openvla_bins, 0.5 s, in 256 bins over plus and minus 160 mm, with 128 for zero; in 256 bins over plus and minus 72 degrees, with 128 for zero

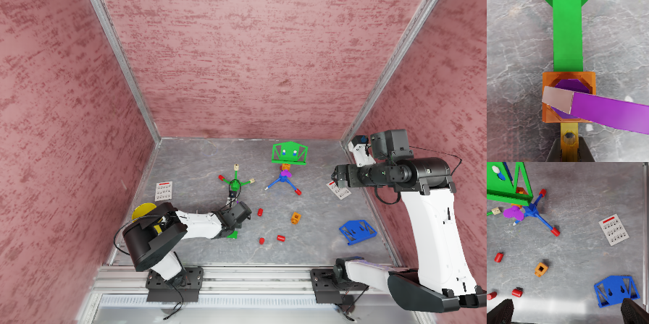R 341 46 633, -6 11 99, 100 -5 7, 92. L -52 236 882, 4 1 100, 99 10 -4, 12. Camera 863, 3 -63 -78

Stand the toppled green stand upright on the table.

128 128 128 128 128 128 255 129 107 103 127 127 128 0
